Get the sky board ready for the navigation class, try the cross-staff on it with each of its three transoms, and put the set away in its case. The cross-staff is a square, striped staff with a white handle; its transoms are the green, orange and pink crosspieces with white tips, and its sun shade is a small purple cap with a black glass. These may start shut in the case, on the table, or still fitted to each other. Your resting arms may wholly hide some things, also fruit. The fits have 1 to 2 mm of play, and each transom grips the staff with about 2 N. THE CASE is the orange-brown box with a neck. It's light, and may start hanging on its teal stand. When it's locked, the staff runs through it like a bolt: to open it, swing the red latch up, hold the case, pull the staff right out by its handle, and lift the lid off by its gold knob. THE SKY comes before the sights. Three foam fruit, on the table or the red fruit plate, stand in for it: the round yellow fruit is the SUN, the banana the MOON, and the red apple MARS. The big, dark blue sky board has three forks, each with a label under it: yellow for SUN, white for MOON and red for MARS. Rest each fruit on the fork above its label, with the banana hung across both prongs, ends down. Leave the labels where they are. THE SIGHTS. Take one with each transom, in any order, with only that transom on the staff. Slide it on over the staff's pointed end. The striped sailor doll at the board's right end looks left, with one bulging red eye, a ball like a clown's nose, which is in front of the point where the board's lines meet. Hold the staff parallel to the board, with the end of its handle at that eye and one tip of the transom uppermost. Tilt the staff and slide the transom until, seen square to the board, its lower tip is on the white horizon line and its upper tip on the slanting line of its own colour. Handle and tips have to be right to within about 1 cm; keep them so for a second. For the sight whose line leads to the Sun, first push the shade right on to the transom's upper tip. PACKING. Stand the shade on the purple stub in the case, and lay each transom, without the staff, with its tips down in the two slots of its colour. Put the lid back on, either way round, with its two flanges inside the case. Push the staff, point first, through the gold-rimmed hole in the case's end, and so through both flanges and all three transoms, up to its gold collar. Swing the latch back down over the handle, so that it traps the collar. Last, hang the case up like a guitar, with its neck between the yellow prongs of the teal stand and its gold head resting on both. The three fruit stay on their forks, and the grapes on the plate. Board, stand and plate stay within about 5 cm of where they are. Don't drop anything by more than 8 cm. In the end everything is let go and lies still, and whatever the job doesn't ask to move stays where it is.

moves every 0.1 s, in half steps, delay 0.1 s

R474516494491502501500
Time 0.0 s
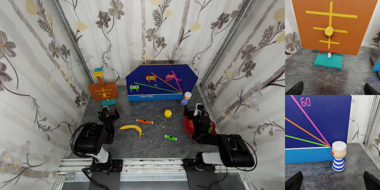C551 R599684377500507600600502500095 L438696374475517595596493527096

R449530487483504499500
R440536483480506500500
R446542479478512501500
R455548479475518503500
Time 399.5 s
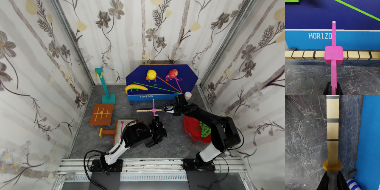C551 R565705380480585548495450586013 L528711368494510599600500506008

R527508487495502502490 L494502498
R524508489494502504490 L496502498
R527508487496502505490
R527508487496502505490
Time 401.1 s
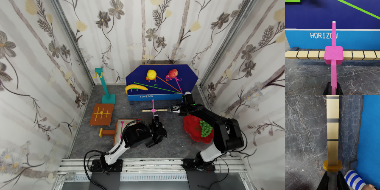C551 R575705381481586548495450587013 L528711368493510599600501507008

R523508486496502505490
R523508486496502505490
R522508488496502505490
R522510488494502504490
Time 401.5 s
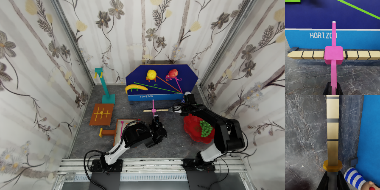C551 R578705381481585548495450586013 L528711368494510599600500506008

R523510486493504506490
R523510486493504506490
R523510486494504504490
R517510485496502505490
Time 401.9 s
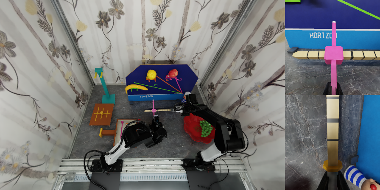C551 R580705381480585548495450587013 L528711368494510599600500506008

R512510486496502505490
R509510484493504506490
R506512485493502506490
R505512487493502506490
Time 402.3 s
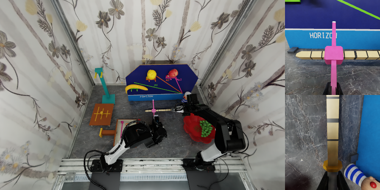C551 R582705381481585548495450586013 L528711368494510599600500506008

R504512486494502504490
R500508489496502505490
R498506490
R496504494
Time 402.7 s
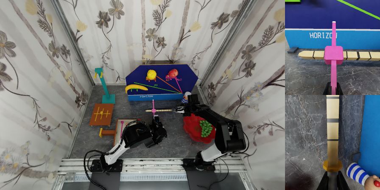C551 R583705380480586547497451587013 L528711368494510599600500506008

R495504496
R494502498
R494502498
R494502498
R496502498
R496502498
R496502498
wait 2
L502500501500500500518
L502500501500500500518
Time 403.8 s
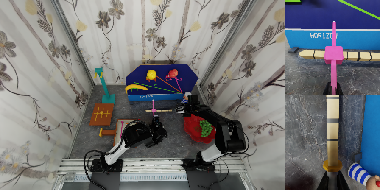C551 R583706379480586547498452587013 L528711368493510599600500507009

L502500501500500500515
R506502500
R508502501500502494490
R508502501500502494490
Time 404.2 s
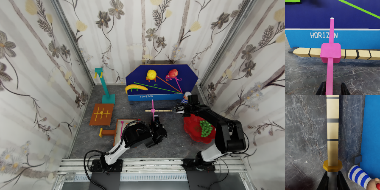C551 R581706379477585546498452588013 L528711368493510599600501507024

R510502502500502494490
R510502502500504494490
R508502501 L503496471
R506502500 L505492441
R504500500 L503492430
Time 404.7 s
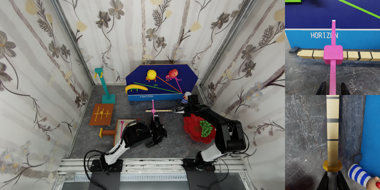C551 R582706379479586547497452587013 L528712367493510599600502507024

L486482420496502498500
L466466427493502495500
L457460443492498492500
L446464449489500491500
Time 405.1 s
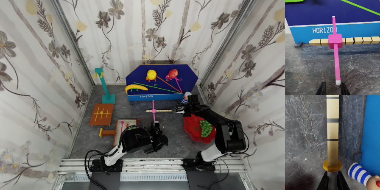C551 R583706379480586547497452588013 L525710353496514599600504504024

L433478452484502496500
L415488449478506501500
L442492463482506501500
L445494462478508500500
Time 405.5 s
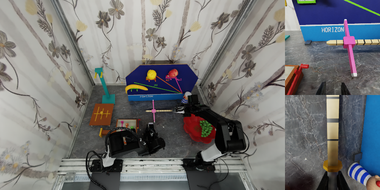C551 R583706379480586547497452587013 L515706347497521598600502503024

L440500457475510503500
L422498448470512505500
L441498460475510503500
L440500462472512504500
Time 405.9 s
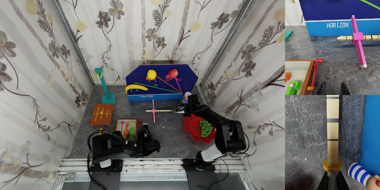C551 R583706379480586547498452587013 L507703342501529596600501499024

L433506459466514508500
L425504457466514509500
R479492478495502502490 L432498465465514507505
R459484459492504503490 L436506471463514511505
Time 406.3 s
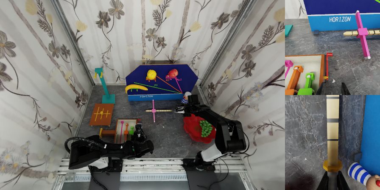C551 R583706379480586547498452588013 L499699336508541591600499492025

R442476441488506502490 L435512475462514514500
R456482451489508500490 L447518476470512515500
R463492448487512499490 L455518477469514517500
R465498444484516497490 L458514480467516517500
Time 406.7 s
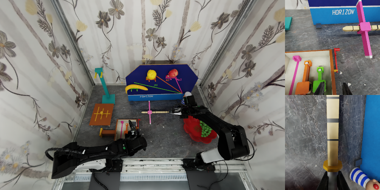C551 R573701371479587545499454589013 L491698334511554583599498488029

R454496433484516497490 L456504486464518513500
R465496449487514499490 L471494486473516508500
R467500449487516499490 L493494486481516505500
R466506447486518498490 L504500486488514504500
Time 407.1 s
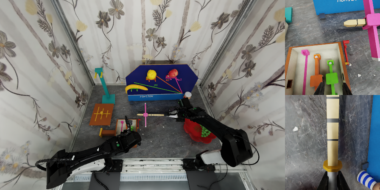C551 R565699362480589540503459591013 L484698333511565575599500485029

R454510435484516497490 L504500491493510501500
R463508448488514497490 L506494496498506499500
R468512452488516497490 L505490498
R466516451488518497490 L504490500
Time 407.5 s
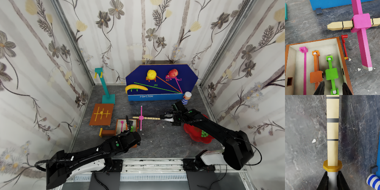C551 R557699354481591536506465593013 L484699332512568572598502482029

R457520443488516497490 L504490500
R466520453490514498490 L504490502
R474520463491516496490 L504492502
R481520473493516497490 L502496501
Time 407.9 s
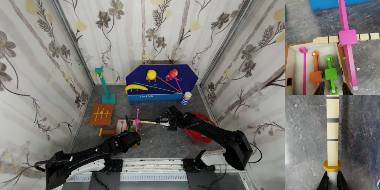C551 R550701345481593532510470595013 L484698332514568572598501481029

R479522474493512495490
R481524477493510495490
R488524482494510493490
R490522487494508493490
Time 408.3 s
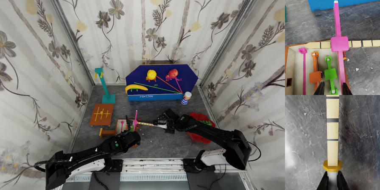C551 R545702340482594530515473595013 L485698332514568572598501480029

R493520491496506494490
R493520491496506494490
R492518492496504494490
R491518490496504494490
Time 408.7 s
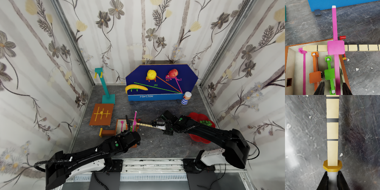C551 R543703338482594528517475595013 L485698332514568572598501480029

R494518493496504494490
R496514498498502495490
R501512503500502494490
R500512504500500494490
